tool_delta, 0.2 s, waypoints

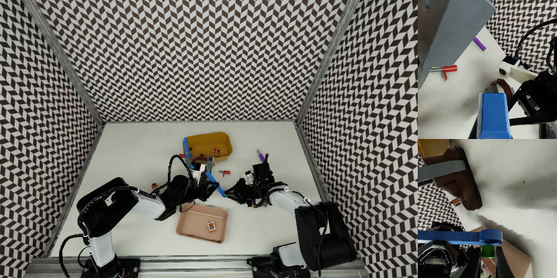R 74 819 371, -76 63 19, 53 76 -38, 14. L 19 791 401, 85 27 45, 51 -66 -56, 12. Camera 892, -1 77 63, 100 1 0

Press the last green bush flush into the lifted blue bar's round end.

R500502501500500501486 L500500500500500500488
